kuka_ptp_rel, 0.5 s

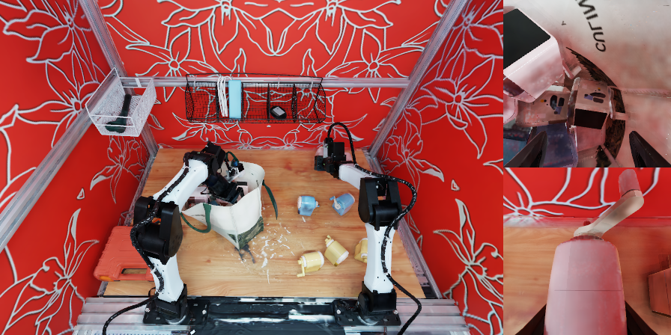R joints 4 133 98 -7 3 2, 613 -272 63, 75 1 -66, 1 -100 0, 57. L joints -13 106 90 -68 31 18, 335 123 150, -3 -52 -85, -55 -70 45, 77. Camera -135 67 880, 65 0 -76, 0 -100 0

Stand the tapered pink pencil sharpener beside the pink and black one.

R: PTP_REL {A1 -0.02, A2 0.20, A3 -0.64, A4 1.12, A5 -0.15, A6 -0.11}
R: GRIP(72.1)
L: GRIP(76.1)
